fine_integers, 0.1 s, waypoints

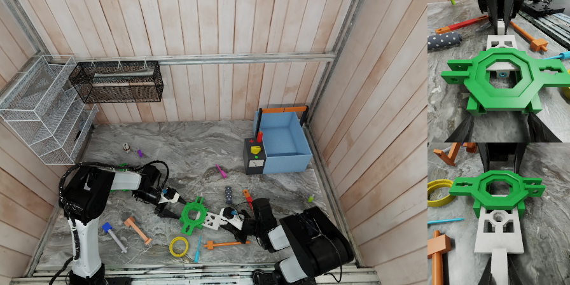R 200 -117 24, 29 82 -50, 94 -33 0, 14. L 266 53 21, -31 -85 -43, -94 34 0, 61. Camera -115 -96 903, 63 1 -78, -2 -100 -3
19975,-11687,2379,-18868,-13347,-10878,1387,26580,5320,2055,12056,-17195,7589,6072

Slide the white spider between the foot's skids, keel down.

20818,-10759,2391,-19045,-13211,-10921,0,26576,5290,2111,12119,-17112,7512,6032
